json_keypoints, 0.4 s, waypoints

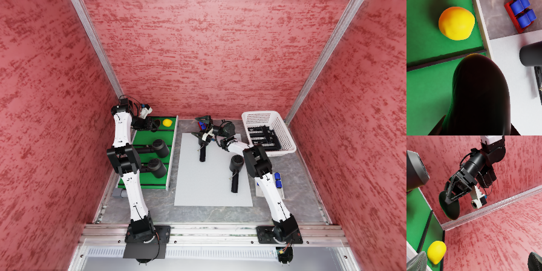R 497 97 208, 4 97 24, 28 -24 93, 90. L 519 345 171, 36 -50 -79, -27 -86 43, 44. Camera -119 57 893, 63 0 -78, 0 -100 1
{"right": {"points": [492.7, -19.7, 179.6, 481.9, 109.9, 157.3, 513.1, 83.6, 259.1]}, "left": {"points": [476.1, 405.3, 265.1, 510.3, 317.2, 184.5, 527.5, 372.5, 156.9]}}

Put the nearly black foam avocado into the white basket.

{"right": {"points": [492.5, -19.7, 179.7, 481.5, 110.0, 156.9, 512.9, 83.5, 259.7]}, "left": {"points": [470.2, 317.1, 289.7, 506.3, 205.8, 254.1, 500.7, 227.5, 212.2]}}
